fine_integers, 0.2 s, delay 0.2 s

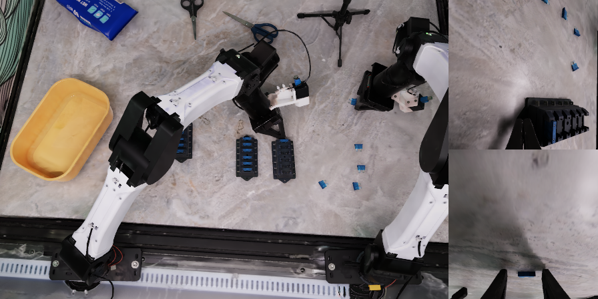R 395 -317 16, 6 27 -96, -96 26 1, 35. L 304 -113 21, -39 -57 -72, -83 -13 55, 0. Camera -2 -5 845, 31 3 -95, 1 -100 -3
39487,-31652,1553,-17703,23197,2620,3479,30359,-11294,2101,19259,-13942,319,0

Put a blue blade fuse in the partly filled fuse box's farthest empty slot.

39373,-31632,1437,-17692,23236,2670,3550,29833,-11605,1689,19074,-13832,74,0
